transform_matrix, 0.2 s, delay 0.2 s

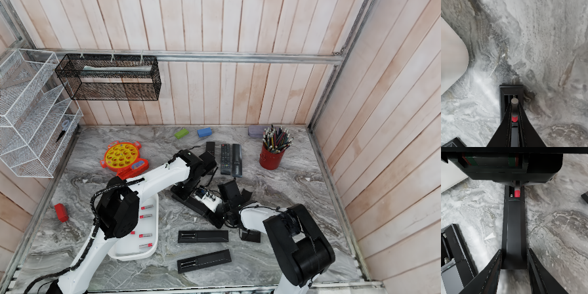R 313 -72 22, 33 55 -77, 86 -51 0, 40. L 383 36 28, 16 28 -95, 86 -51 -1, 9. Camera -86 -97 879, 64 -1 -77, 2 -100 3
right matrix: 0.388 0.862 0.326 0.313 0.662 -0.506 0.553 -0.072 0.642 0.001 -0.767 0.022; gripper: 0.040
left matrix: 0.488 0.859 0.156 0.383 0.812 -0.512 0.278 0.036 0.319 -0.009 -0.948 0.028; gripper: 0.009

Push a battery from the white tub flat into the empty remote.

right matrix: 0.384 0.862 0.330 0.314 0.658 -0.506 0.557 -0.071 0.647 0.003 -0.762 0.023; gripper: 0.028
left matrix: 0.486 0.859 0.161 0.381 0.818 -0.512 0.262 0.031 0.308 0.004 -0.951 0.031; gripper: 0.024
